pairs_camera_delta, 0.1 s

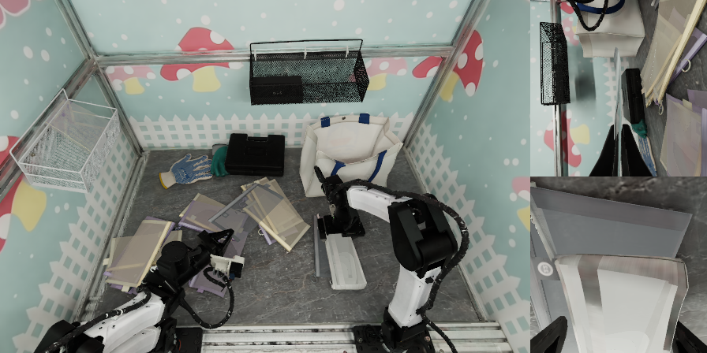R 241 202 946, 7 66 75, 100 -8 -2, 91. L -102 164 821, 66 -47 59, -9 72 68, 1. Camera 886, -1 -64 -77

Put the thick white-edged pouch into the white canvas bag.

R: position x=-8 y=-8 z=-3 rotation rx=+1.4 ry=+1.0 rz=-0.2 grip=+1 | L: position x=+0 y=+0 z=+0 grip=-1
